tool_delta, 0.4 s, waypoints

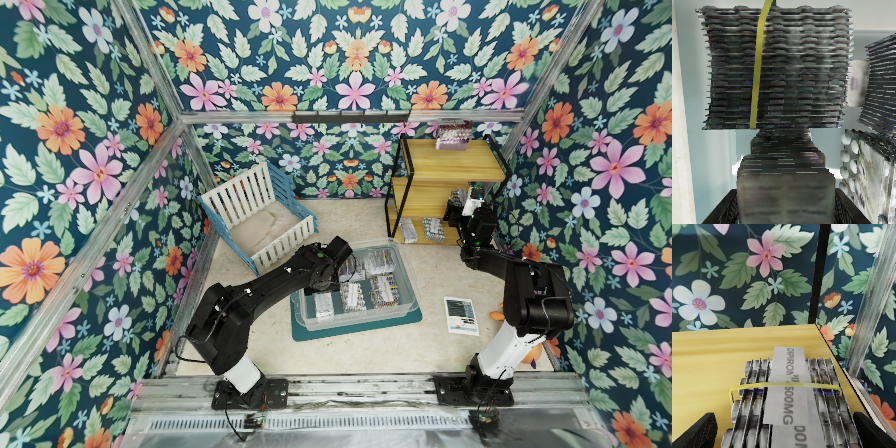R 432 684 648, 15 15 98, 99 0 -15, 83. L -46 782 391, -4 96 27, 99 -1 16, 57. Camera 885, 0 77 63, 100 0 0

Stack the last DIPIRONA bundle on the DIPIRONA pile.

R499500500500500501467 L503499487500500500499
